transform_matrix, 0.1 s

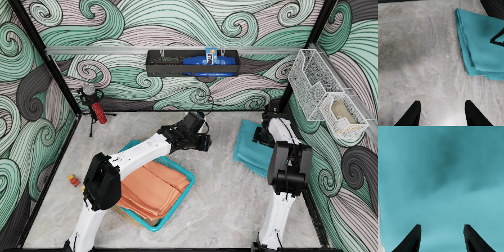R 473 -406 75, 28 -13 -95, -41 -91 1, 55. L 418 -120 157, 49 -47 -74, -41 -87 28, 56. Camera -125 -63 890, 65 0 -76, 0 -100 0
right matrix: 0.867 -0.412 0.282 0.473 -0.390 -0.911 -0.134 -0.406 0.312 0.006 -0.950 0.075; gripper: 0.055
left matrix: 0.772 -0.407 0.488 0.418 -0.165 -0.870 -0.466 -0.120 0.614 0.279 -0.738 0.157; gripper: 0.056

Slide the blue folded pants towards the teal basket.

right matrix: 0.860 -0.413 0.300 0.488 -0.390 -0.911 -0.135 -0.419 0.329 -0.001 -0.944 0.045; gripper: 0.056
left matrix: 0.770 -0.389 0.505 0.425 -0.150 -0.880 -0.450 -0.133 0.620 0.271 -0.737 0.133
